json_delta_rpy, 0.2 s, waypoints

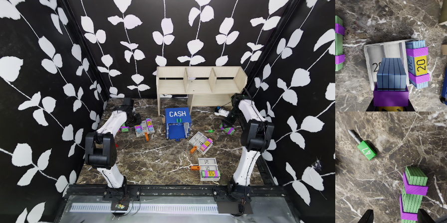R 407 -352 98, 2 9 -100, 76 -65 -4, 55. L 396 260 116, 35 -15 -92, 19 -95 23, 26. Camera -134 55 883, 64 0 -77, 1 -100 1

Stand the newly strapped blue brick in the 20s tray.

{"right": {"position": {"x": 11.3, "y": -28.8, "z": -12.0}, "rotation": {"roll": -4.5, "pitch": 1.0, "yaw": -3.7}, "grip": 0.60}, "left": {"position": {"x": 14.3, "y": 12.1, "z": -3.7}, "rotation": {"roll": 1.9, "pitch": 2.4, "yaw": 4.4}, "grip": 0.11}}
